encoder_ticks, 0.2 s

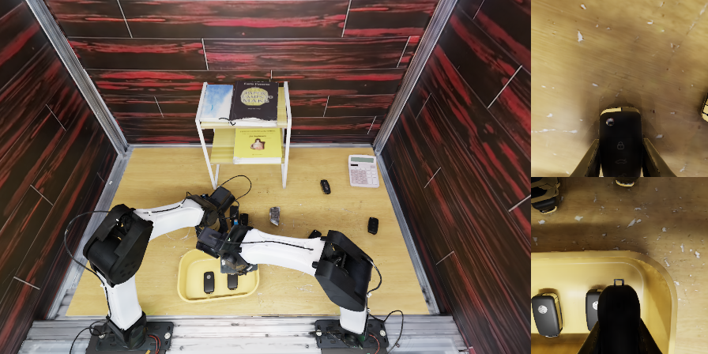R joints 66 106 78 -56 12 61, 181 14 81, 24 1 -97, 8 -100 1, 31. L joints -35 109 67 -38 -11 -52, 320 120 17, 24 7 -97, 30 -95 0, 33. Camera -121 -53 891, 62 -1 -79, -1 -100 1
2794,3254,2940,1414,2190,2740,31,1645,3287,2810,1611,1918,1457,33

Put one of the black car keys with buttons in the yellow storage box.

2792,3283,2867,1522,2187,2726,20,1645,3287,2810,1612,1918,1457,20
